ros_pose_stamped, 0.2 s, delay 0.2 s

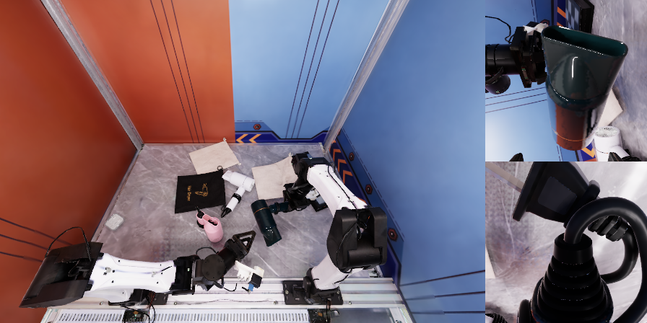R 281 -248 114, -8 20 -98, -96 -28 2, 33. L 138 -84 169, 67 -71 -22, -7 24 -97, 52. Camera -55 -63 793, 65 0 -76, 0 -100 -1
right_pose: {position: {x: 0.2811, y: -0.2484, z: 0.1139}, orientation: {x: -0.796, y: 0.596, z: 0.090, w: 0.057}}
right_gripper: {position: 0.0333}
left_pose: {position: {x: 0.1377, y: -0.0839, z: 0.1692}, orientation: {x: -0.244, y: 0.743, z: -0.566, w: 0.262}}
left_gripper: {position: 0.0518}

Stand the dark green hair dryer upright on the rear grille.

right_pose: {position: {x: 0.2772, y: -0.2448, z: 0.1230}, orientation: {x: -0.790, y: 0.601, z: 0.098, w: 0.068}}
right_gripper: {position: 0.0000}
left_pose: {position: {x: 0.1377, y: -0.0839, z: 0.1692}, orientation: {x: -0.244, y: 0.742, z: -0.567, w: 0.262}}
left_gripper: {position: 0.0525}
